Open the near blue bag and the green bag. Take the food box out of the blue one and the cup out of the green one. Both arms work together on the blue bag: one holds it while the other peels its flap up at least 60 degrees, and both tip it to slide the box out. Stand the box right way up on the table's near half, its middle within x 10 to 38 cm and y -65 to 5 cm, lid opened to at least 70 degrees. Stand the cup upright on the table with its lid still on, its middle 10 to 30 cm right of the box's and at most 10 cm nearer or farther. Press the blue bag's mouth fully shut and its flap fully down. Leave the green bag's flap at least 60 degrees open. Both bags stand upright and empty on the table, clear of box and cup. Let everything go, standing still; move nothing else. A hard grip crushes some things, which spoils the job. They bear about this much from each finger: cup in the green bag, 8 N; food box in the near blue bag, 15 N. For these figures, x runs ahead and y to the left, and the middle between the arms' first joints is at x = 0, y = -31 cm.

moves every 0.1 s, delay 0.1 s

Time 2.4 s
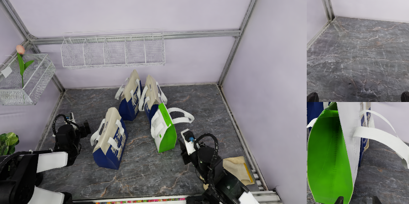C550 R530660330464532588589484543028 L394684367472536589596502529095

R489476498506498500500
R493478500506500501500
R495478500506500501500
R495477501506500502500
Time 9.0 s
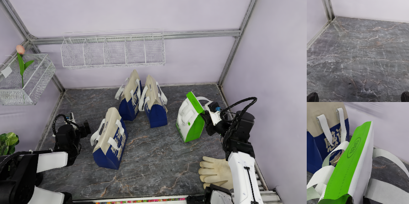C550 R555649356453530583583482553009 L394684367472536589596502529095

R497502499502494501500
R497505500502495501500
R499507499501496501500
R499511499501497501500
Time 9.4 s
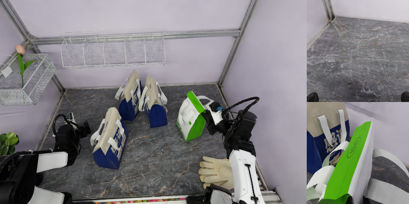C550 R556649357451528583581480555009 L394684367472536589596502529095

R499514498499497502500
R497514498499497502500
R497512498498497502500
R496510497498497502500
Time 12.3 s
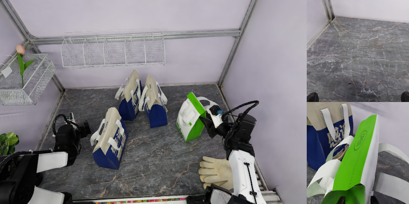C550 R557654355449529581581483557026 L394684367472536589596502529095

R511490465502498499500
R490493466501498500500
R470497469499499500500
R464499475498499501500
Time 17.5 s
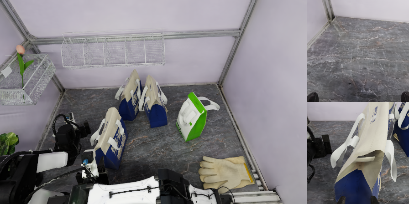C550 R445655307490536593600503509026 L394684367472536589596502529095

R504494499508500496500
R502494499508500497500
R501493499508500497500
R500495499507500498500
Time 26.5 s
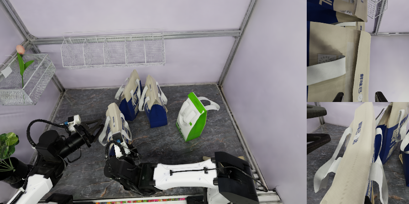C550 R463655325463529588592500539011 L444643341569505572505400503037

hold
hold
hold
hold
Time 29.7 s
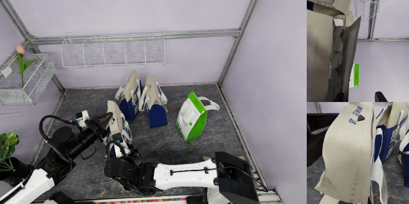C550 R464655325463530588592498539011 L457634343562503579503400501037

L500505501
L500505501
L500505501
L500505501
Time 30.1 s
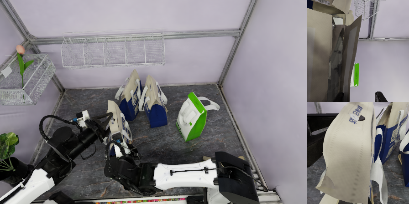C550 R464655325463530588592499539011 L457634343562503578503400501037

L500505501
L500504501
L500504500
L500503500
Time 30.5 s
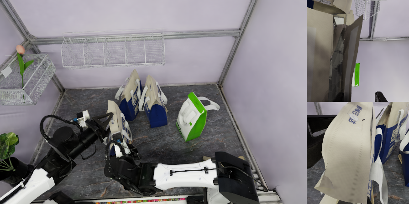C550 R464655325464530588592499538011 L457635343562504578504400501037

L499503500
L499506500
L498509500
L500510500499500500492
L501508500500500500492
L501505500501500499481
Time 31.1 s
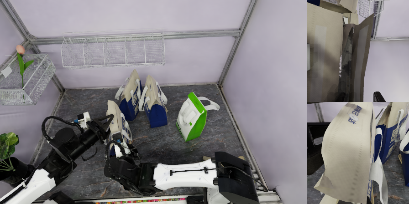C550 R464655325464529588592499538011 L457638343562505578505400503031

L501503500501500499485
L501502501501500499478
L501500501501500499485
hold
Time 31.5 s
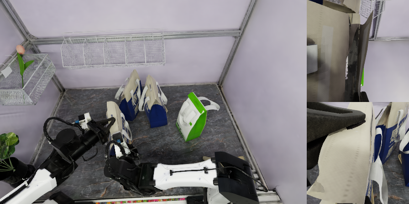C550 R464655325464529589593499538011 L458639343562505578505400502002

hold
L500498500498499505500
L500497500497499511500
L500496500495499517500
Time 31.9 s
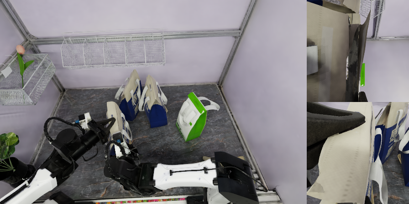C550 R464655325464529589593499538011 L458639343562506578508400502001

L501496500494500521500
L500496499494500522500
L500496500494499522500
L499496499495499522500
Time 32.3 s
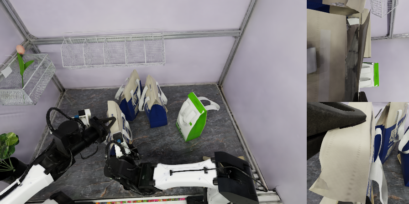C550 R464655325465529589593500537011 L458639343560523577528404507001

L499496499495499522500
L498497499496499515500
L498497499498499509500
L498497499499499504500
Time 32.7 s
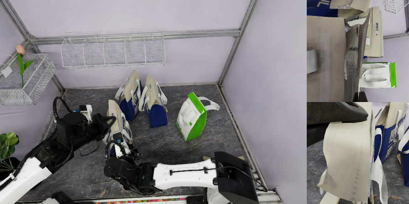C550 R464655325465529589593500537011 L459639344554537576546412511001

L499497499
L499497498
L499497498
L499497499
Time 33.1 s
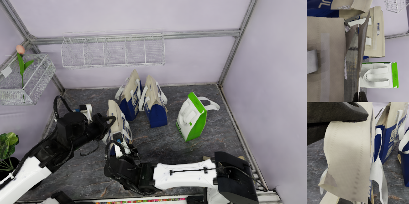C550 R464655325464529589593499538011 L458639344553539575548413511001

L500497499
L500498499
L500498499
L500498499
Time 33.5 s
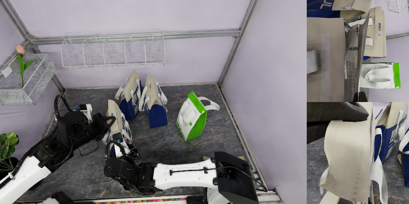C550 R464655325464529589593499538011 L458639343552540575549414512001

L500498499
L500498499
L500498499
L500498499
L500498500
L500498500
R501499500499501500519 L500498500
R501499500500501500519 L500498500
R500495501500501503512
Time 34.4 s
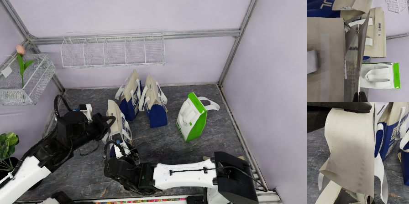C550 R464658325464533587592495539023 L458638343552540576548413513001

R498485503502502508500
R498483503502503509500
R498483503502503509500
R503483488502502508500
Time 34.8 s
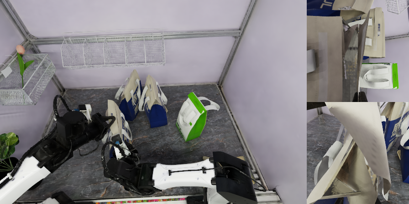C550 R464659324464534587591493540030 L458638343552540576547413513001

R507483474502502506500
R511484464502502504500
R506493476505501496500 L497485500501501499500
R498503492509500488500 L493471499501500497500
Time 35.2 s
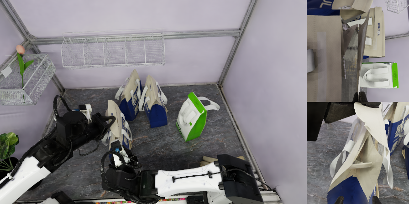C550 R463655317461531587591499542030 L458638343552540575547413513001

R495506502509500487500 L493468499501500497500
R488509503512499482495 L491464500501500496500
R483509503514497480495 L489465500500500496500
R479509502515496478494 L488463501500500497500
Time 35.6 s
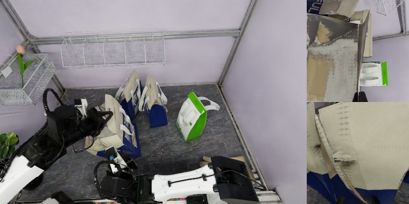C550 R461658314462529588589484543027 L457627342554536576545411510001

R476507500516495477495 L490463503500500497500
R475505499517495477494 L491468504498501498500
R475504498517495478500 L492473505497501498500
R476505498517495478495 L494486504497501499500
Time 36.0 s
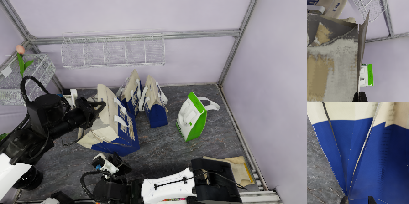C550 R455664313462525589579458545019 L454612343556532577541409508001

R478506498517496478500 L498497501497501500500
R479507498517496477495 L499505501497501501500
R480508498516497477500 L499505502
R481509497516497477495 L499502503
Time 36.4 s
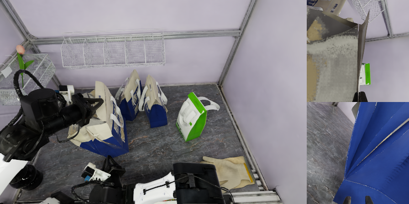C550 R449669312462520590563434541014 L453610343557533575541409510001

R482510497516497477500 L499500503
R484513496516498477500 L499499503
R485514496516498477500 L499498503
R487515496516499477500 L499498502
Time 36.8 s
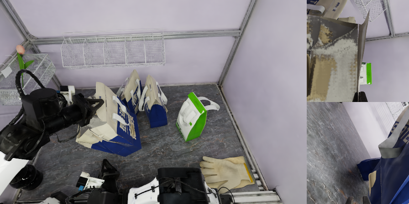C550 R444675311462516591546417533009 L453611343557534575541409511001

R488514496515499477500 L499498501
R490515496515500477495
R491516496515500476495
R494510502511500483500 L503498486
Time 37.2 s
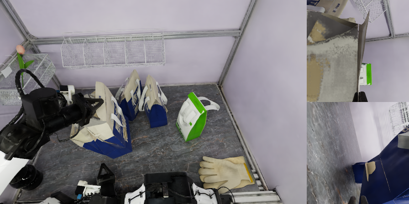C550 R441682309462511592523405521004 L452611344556534575541409511001

R497503508507501490500 L505498475
R498496512504501497500 L505499468
R498496510 L501503476
R499499512 L498511483497496501500
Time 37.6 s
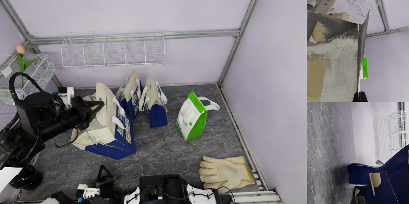C550 R440684309462508592510401512000 L455606337560530574540408505001

R498501512 L499518488495496502500
R498503511 L501520487494497502500
R498503510 L499517487495497502500
R497504508 L497514489496496502500
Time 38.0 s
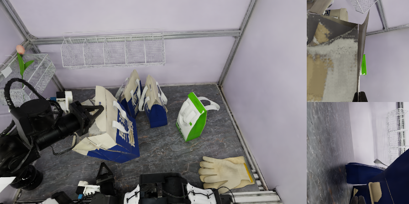C550 R440683311464507593510401511000 L456606332560530575539408505001

R497504508 L498514490496496502500
R497505508 L498515491496497502500
R498505508 L498516492495497502500
R498505508 L498516493496497502500
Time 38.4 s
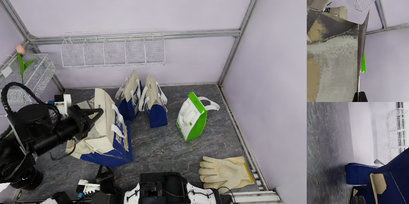C550 R440683312464507593511401511000 L457606328559530575539408505001

R498505506 L498516495496497502500
R498505505 L498515497496497502500
R498506505 L498515499496497502500
R498505505 L498515499496498502500
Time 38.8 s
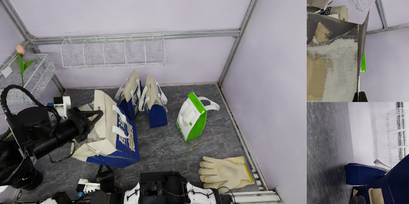C550 R440683313463507593511401511000 L457606327559530575539408506001

R498505504 L498515499496498502500
R498503503 L499515499496498502500
R498501501 L499512499497498502500
R498499500 L499507499
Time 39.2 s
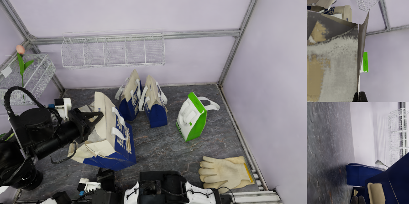C550 R440685314463507593509401511000 L456609327557532575540409509001

R499498500 L499503500
hold
hold
hold
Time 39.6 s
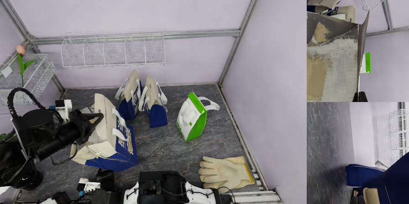C550 R439685314463507593509401511000 L456610327556533576540409510001

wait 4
R514497503501500493500 L498498500
R529494506502500486500 L496497500
R531494507502500486500 L496497500
R535488508503500485500 L495495499
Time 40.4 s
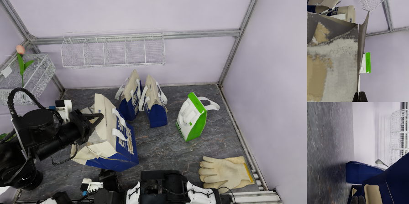C550 R444686315464509593501401510000 L456610327556534576540409510001

R536487508504500484500 L492494499
R535491506503499484500 L492494499
R537489507504499483500 L491493498
R539487508504499482500 L490492498
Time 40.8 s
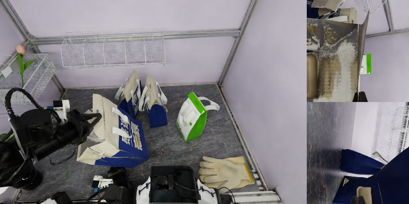C550 R454684318466511593486401507000 L454610327555534576540409511001

R533488506503499484500 L492492498
R534485507504502487500 L489492497501503501500
R536483508505504490500 L486493497501503501500
R531488506504504492500 L488493497501503501500
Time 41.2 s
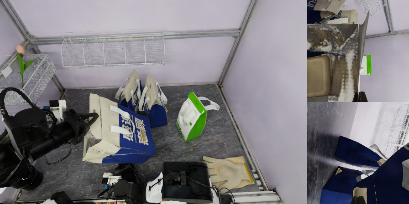C550 R464681321468512594473404503000 L451610327555534576540409512001

R531480508505507501500 L486492495502503500500
R532473508506509508500 L483492494502504500500
R538467510505506511500 L478494494502504500500
R540462511504502512500 L479495493502505500500
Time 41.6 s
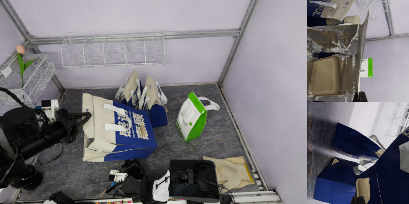C550 R472678323471509595471404500000 L444610328553534578539409513001

R537461511503494511500 L483500491501507501500
R531464509503487510500 L485506491501508501500
R526468507502487511500 L486514492500509501500
R521469505501490513500 L488520492499509501500
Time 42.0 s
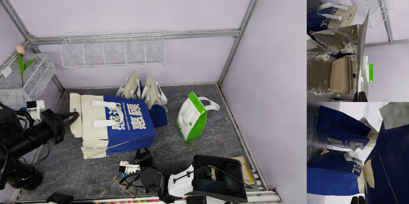C550 R485667329469503595482402498000 L434610328550533580539409513001

R515474502502493513500 L491529491499510500500
R514482502503494511500 L493535491500511500500
R510493500503495506500 L498528492500511500500
R508500499503496500500 L503526493502511500500
